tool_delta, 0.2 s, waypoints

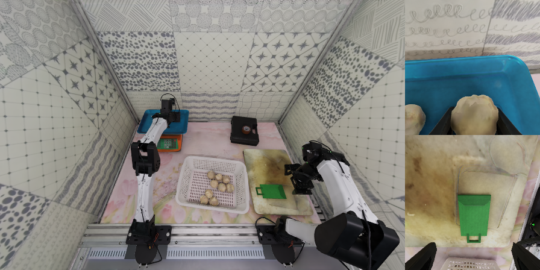R 431 654 236, 0 100 0, -1 0 -100, 89. L -185 652 701, 9 64 76, 99 -2 -10, 47. Camera 799, 0 77 63, 100 0 0

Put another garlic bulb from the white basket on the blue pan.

R500500500500500500501 L504482503507500497494
